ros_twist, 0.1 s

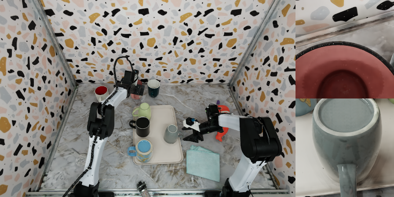R 309 -153 62, 3 81 -58, 100 -7 -3, 62. L 635 127 87, 69 -21 -69, -30 -95 -1, 94. Camera -120 64 882, 64 -2 -77, -1 -100 1

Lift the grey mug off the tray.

right_twist: {linear: {x: 0.002, y: 0.013, z: -0.026}, angular: {x: -0.01, y: 0.02, z: 0.00}}
right_gripper: {position: 0.062}
left_twist: {linear: {x: -0.003, y: 0.005, z: 0.009}, angular: {x: 0.00, y: 0.00, z: 0.00}}
left_gripper: {position: 0.095}
